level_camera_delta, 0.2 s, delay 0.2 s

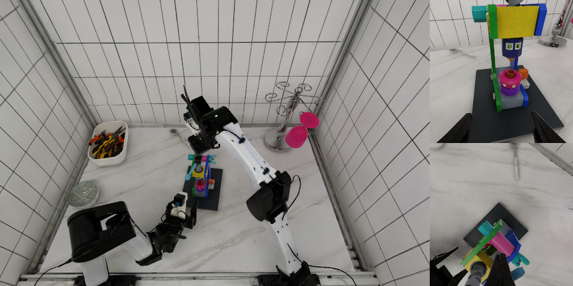R -59 653 537, -26 90 35, 81 0 59, 0. L -108 808 397, 29 21 93, 95 0 -30, 63. Camera 893, -1 76 65, 100 1 0

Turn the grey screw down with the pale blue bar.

R546524443477501483500 L500500500500500500501
